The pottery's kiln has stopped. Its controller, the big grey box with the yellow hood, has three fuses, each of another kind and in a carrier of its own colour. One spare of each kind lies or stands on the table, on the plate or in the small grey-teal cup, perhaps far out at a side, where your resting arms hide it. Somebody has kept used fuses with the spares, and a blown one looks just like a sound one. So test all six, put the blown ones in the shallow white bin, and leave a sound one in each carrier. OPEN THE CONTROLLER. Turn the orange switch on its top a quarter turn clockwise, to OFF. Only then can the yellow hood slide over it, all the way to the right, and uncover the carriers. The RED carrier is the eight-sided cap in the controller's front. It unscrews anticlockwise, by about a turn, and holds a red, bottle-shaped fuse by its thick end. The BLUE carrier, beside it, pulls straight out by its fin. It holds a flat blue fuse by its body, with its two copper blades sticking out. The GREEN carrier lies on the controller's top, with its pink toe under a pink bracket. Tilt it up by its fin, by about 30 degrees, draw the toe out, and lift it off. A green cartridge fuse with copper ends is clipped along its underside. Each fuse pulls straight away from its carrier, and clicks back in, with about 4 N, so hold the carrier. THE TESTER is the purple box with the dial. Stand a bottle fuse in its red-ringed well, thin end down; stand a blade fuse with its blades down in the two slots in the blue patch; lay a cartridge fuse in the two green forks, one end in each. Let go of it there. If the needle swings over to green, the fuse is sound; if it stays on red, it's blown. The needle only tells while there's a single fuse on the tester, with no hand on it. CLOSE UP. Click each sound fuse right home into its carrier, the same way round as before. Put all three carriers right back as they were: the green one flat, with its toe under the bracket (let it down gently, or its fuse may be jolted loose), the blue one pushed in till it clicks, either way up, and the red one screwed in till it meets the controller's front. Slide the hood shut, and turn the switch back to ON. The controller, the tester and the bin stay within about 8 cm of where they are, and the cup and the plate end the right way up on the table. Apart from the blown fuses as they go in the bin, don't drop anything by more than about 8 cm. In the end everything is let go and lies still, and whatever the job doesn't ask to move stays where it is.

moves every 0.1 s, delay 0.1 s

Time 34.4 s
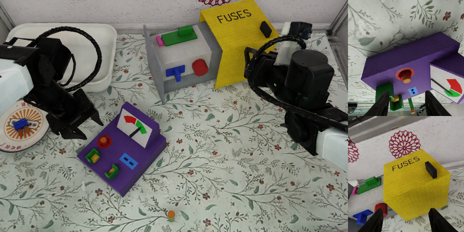C561 R552622359483526595594533508060 L450651321532594494578477558046

R440527485509490524500 L500499508518515514500
R437541487507488524500 L501498508519516514500
R449529488505489519500 L500500507515512511500
R453522490506489519500 L500500507515511511500
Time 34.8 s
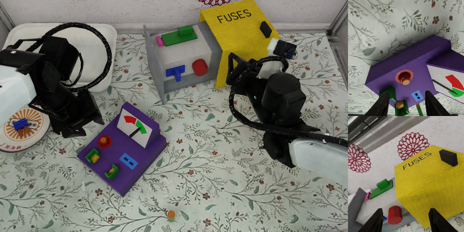C561 R542631360480513597587548511060 L451650322522597504587478544046

R453517492507489520500 L500500508516511511500
R452522491505488516500 L501501506514511510500
R451533492501487513500 L502499507515511509500
R451530494501487513500 L503499507516512509500
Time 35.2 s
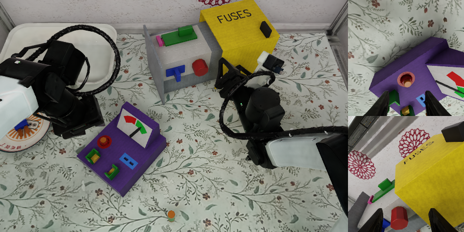C561 R538639363481503598578561514060 L451649322514598514592482533046

R453526495500487511500 L503500506515511509500
R453531494498486508500 L505500505517513510500
R455531491496486505500 L505500505519514510500
R458525489496486503500 L505500505516512508500
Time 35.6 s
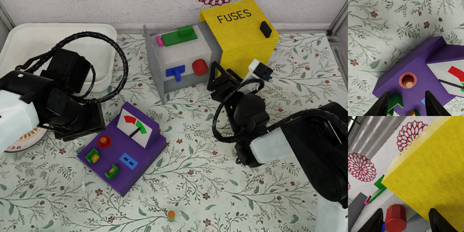C561 R534646367481498598572568515060 L451650320509597523597486521046

R460520485495486501500 L505500505517514508500
R462514482496487500500 L507501505519515508500
R462513482496487499500 L507506499518517509500
R463515482495486499500 L507505499516515508500
